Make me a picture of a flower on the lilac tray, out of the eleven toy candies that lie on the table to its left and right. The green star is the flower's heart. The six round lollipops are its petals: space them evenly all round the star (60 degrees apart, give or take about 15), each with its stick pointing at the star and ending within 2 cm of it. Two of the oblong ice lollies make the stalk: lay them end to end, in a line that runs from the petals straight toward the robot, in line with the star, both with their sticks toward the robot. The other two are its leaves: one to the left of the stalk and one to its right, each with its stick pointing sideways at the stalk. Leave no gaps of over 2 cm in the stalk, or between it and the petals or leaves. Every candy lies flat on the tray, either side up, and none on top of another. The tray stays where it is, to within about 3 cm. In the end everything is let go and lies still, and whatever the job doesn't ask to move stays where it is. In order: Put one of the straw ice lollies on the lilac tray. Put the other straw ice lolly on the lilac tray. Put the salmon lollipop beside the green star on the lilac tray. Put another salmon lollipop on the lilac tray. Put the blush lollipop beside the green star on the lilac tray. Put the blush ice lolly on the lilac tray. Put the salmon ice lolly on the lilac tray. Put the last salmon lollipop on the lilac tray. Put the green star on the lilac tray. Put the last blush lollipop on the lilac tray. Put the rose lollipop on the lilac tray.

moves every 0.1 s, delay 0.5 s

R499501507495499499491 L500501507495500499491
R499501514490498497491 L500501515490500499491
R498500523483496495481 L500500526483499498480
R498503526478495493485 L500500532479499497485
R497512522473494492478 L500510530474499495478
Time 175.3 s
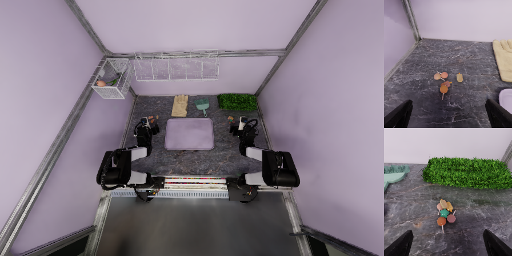C564 R578688354498538593600498503091 L414686354482533593598503518092

R496524515468493492485 L500524524469498495485
R495531509465492492479 L501533517465499494477
R494530506465491491486 L502532513465499494485
R492527504466490491487 L503529510466499493486
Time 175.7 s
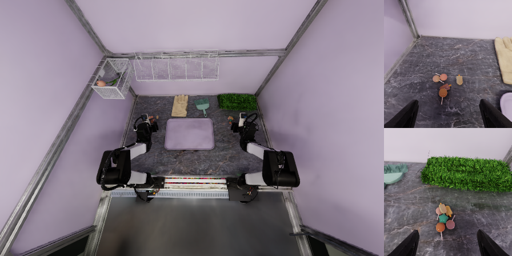C564 R579685360498544590600496504072 L414684361482540590598504517073

R492526502466490492493 L504528508467499492493
R493525499466490492500 L505529505467500492500
R495525497466490492500 L506530502467500491500
R495526492467490491500 L506530498468500491500
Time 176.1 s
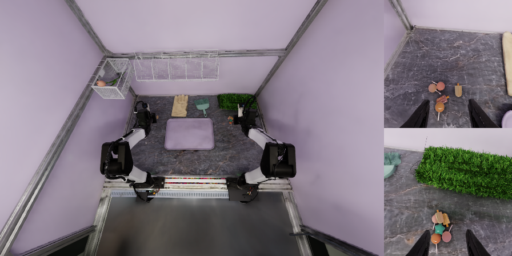C564 R579685371497564577599492510044 L414684373483561578598505517045

R495525488468490492500 L505528494469499492500
R496522483473492493500 L503524488474499493500
R497519482475492494500 L502521485477499493500
R498516481478493495500 L502519483479499494500
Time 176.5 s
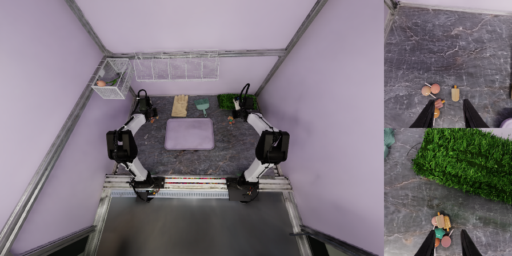C564 R577689379495582557597491521035 L415689382486580559599505516035

R498514486480493495500 L501516488481498494500
R497513485482494496500 L501515489484498495500
R497513484483494496500 L501515487484498495500
R497513483483494496500 L501515486484498495500
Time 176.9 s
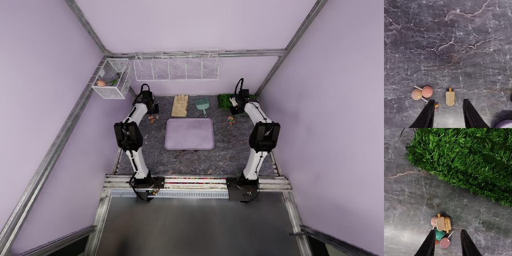C564 R576693382496593536595492530034 L416695386492592539599503514035

R497513484483494496500 L501514488484498495500
R497511485486495497500 L500512487487498496500
R498510483488496497500 L500510485489498496500
R498508483490497498500 L500508484491498497500
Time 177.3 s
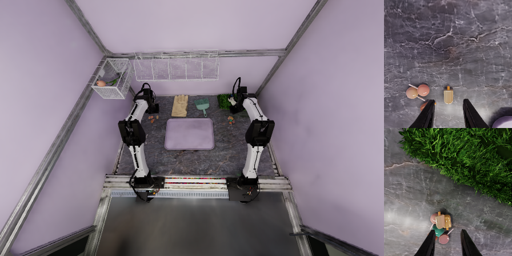C564 R576695382498597523593494535034 L417698386495596527599501513035

R498506487493497498500 L499505489494498498500
R498506490494497498500 L499505492496498498500
R498507491495497498500 L499505493496498498500
R498506493496498498500 L499505494496499499500
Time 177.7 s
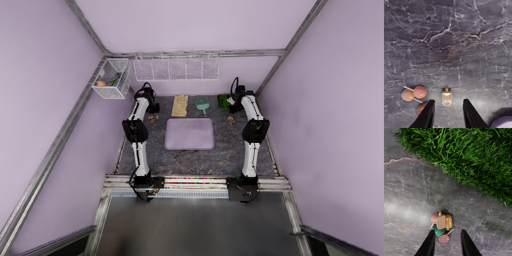C564 R576697383498599514592496539034 L417700386497598518599500513035

R499505495497499499500 L499504496497499499500
R500503497 L500503498
R501501499
hold
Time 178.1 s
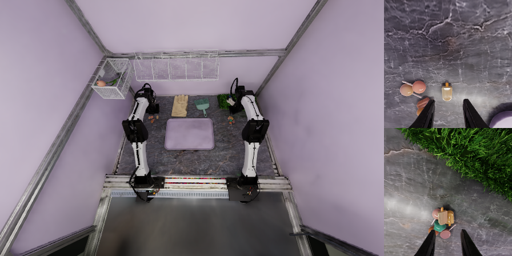C564 R576697380499599511592497540034 L417700384499599515599499514035

L500498501
R501499502 L500498501
R501499502 L500498501
L500498501
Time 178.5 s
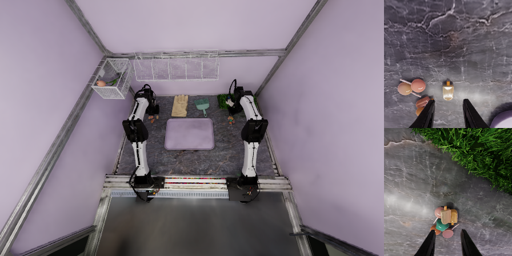C564 R575698379500600507591497542034 L417702383499599512599499515035

hold
hold
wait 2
R499503502500500505500
R497504504501500510500
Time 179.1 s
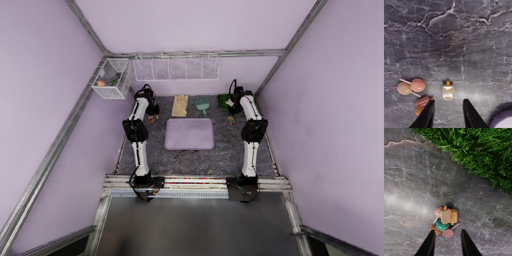C564 R575698379500600507591497542034 L417702383500599512599499515035

R495506505501499513500
R496506507501499515500
R496505506501499512500
R494504506502499512500
R491503506502499513500
R492502506502499511500
R493502505502499508500
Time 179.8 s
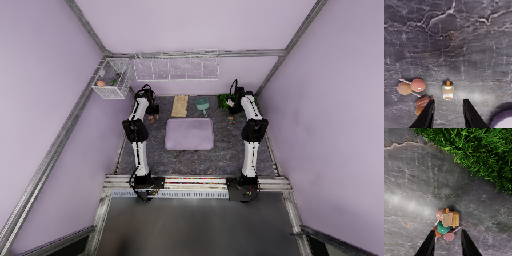C564 R575700379494600507591503542034 L417702383500599512599499515035

R495501503502499506500
R496498503502499504500
R496499502502499504500
R497499501501499503500
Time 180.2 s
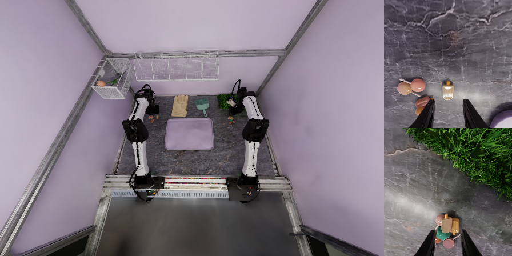C564 R575701381485599508590511541034 L417702383500599512599499515035

R498499501
R499498500
hold
hold
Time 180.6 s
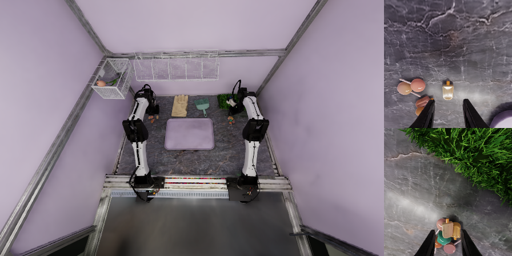C564 R574702382481598508590514542034 L417702383500599512599499515035

hold
hold
R500505499499501500500
R500509499
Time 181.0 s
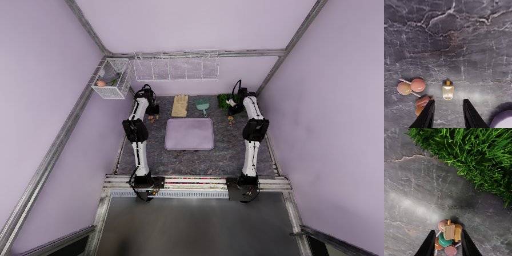C564 R573702382479597509589515543034 L417702383500599512599499515035

R500510499
R500510499498501500500
R500508500
R500509500498501500500
R500511499497501500500
R500513498496501500500
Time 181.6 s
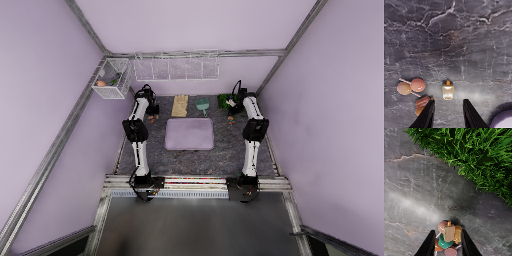C564 R573704382479597508589516543034 L417702383500599511599499515035

R500512499497501500500
R500508500
R500503501
R500501501
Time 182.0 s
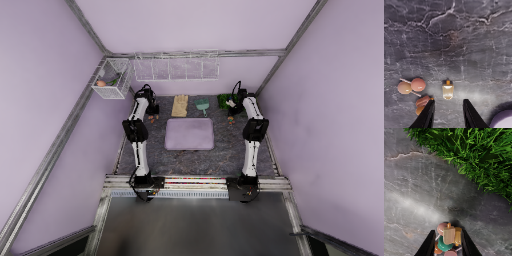C564 R573705381479597508589516543034 L417702383500599512599499515035

hold
hold
R500503499
R500503499
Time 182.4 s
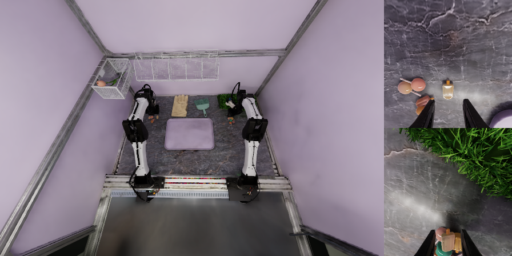C564 R573707381479597506589517542034 L417702383500599512599499515035

R500503499
R500502499
R500501498
hold
hold
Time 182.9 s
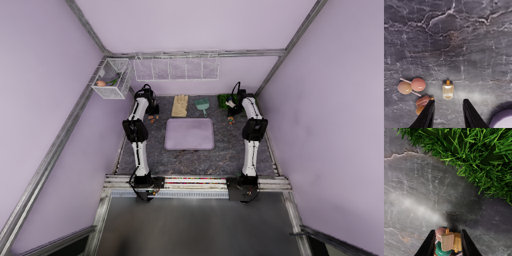C564 R573707382479597507589517542034 L417702383500599512599499515035

hold
R500500500500500500487
R500500500500500500487
R500500500501500500493
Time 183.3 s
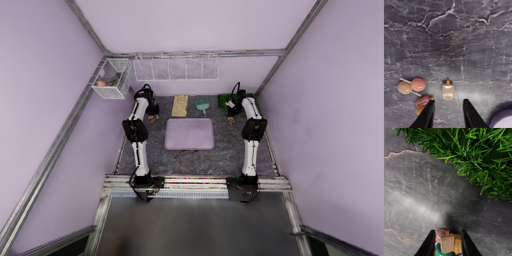C564 R573708382479598506589517542034 L417702383500599512599499515035

hold
hold
R500496502
R500495503502500500491
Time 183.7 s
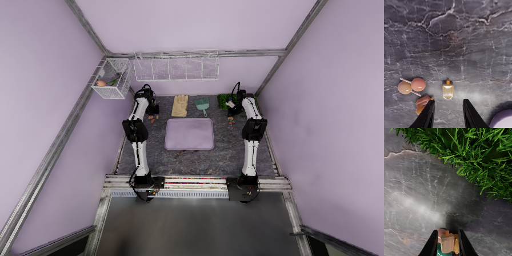C564 R573708382479598505589517542025 L417702383500599512599499515035

R500495502501500500491
R500495501501500500495
R501495502
R501495502
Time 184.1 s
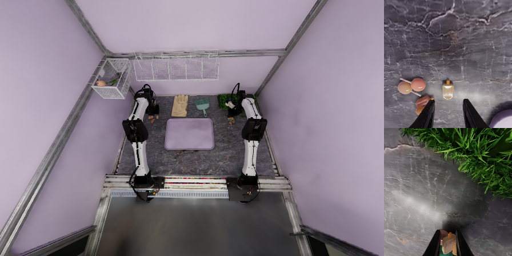C564 R573709381478598504589518541022 L417702383500599512599499515035

R501495502
R501484504504500499500
R501472507507500499500
R498459502508496499500
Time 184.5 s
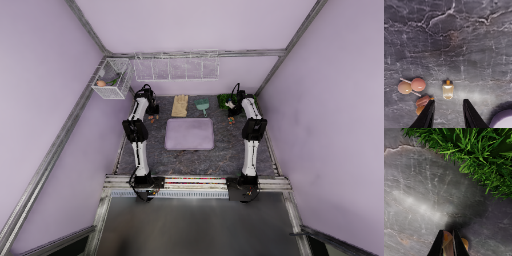C564 R573709381478597504589519541015 L417702383500599512599499515035

R494451495507492498500
R484458489505489498500
R476472485503486497500
R464488482500484497500
R456498480499483496500
R455502481499484496500
R458500482501484496500
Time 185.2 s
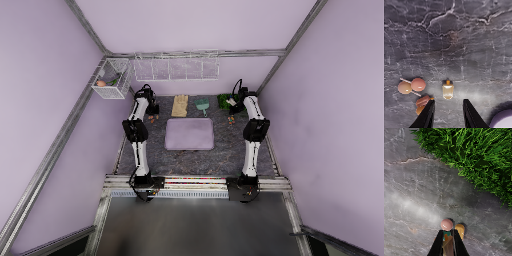C564 R573698382478597511589515544015 L417702383500599512599499515035

R462496485503485497500
R464495486505485497500
R464496485505485497500
R463497484505485497500
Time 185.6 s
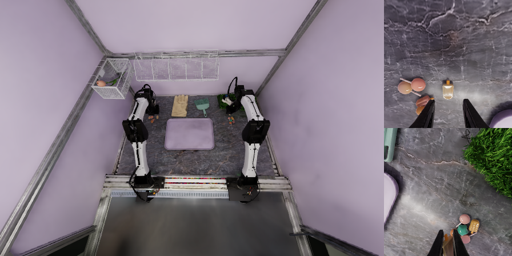C564 R562693377478597509582513556015 L417702383500599512599499515035

R463498482505485497500
R464499481504485497500
R466498479504485497500
R467498479505485497500
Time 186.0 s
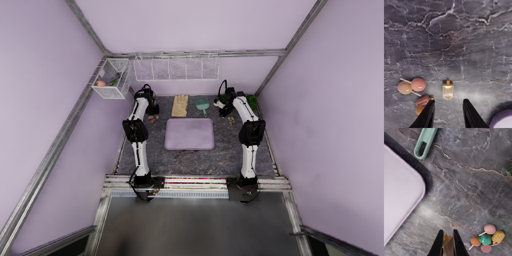C564 R549693372479598506573511567015 L417702383500599512599499515035

R468499476505486497500
R469498475505486497500
R470498474505485498500
R471498473505485498500
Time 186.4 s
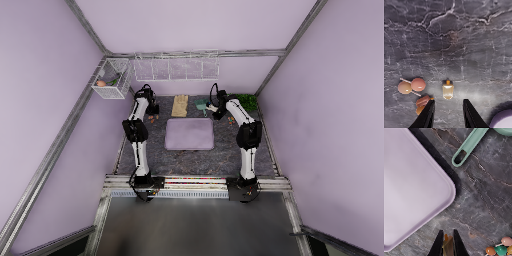C564 R537693365480598506563509577015 L417702383500599512599499515035

R473501472505485498500
R473502472505485498500
R473505472505485498500
R474507472505486498500
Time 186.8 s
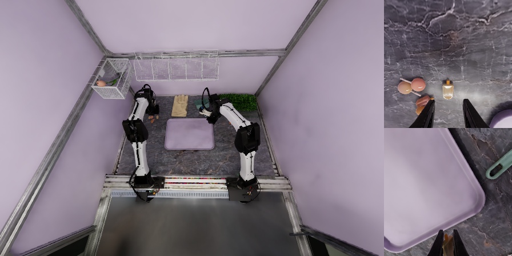C564 R527692357481598505552506585015 L417702383500599512599499515035

R475510473505486498500
R478511475505486498500
R484508484505489499500
R487508488505490499500
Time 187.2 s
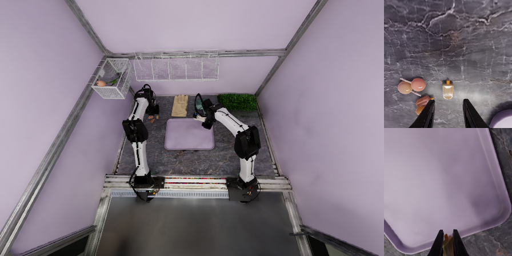C564 R517692347481598505540503592014 L417702383500599512599499515035

R489507491505490499500
R490508491505490499500
R490508492505489499500
R492508494504489499500
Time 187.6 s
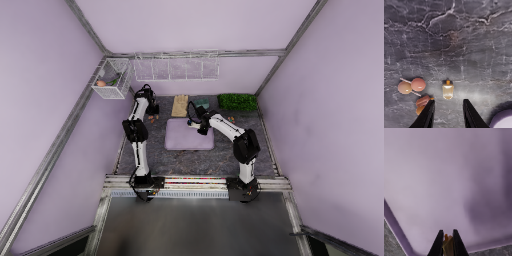C564 R510696338482598504527501596014 L417702383500599512599499515035

R493507496504489499500
R495505497504492499500
R496508496503491499500
R496510497503490498500
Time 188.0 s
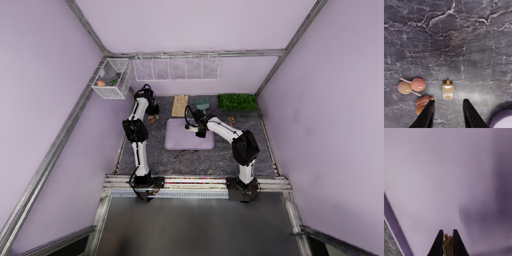C564 R506698335482598506520498598014 L417702383500599512599499515035

R496510497503489498500
R496510497502491498500
R497510496501493498500
R499510496500495498500
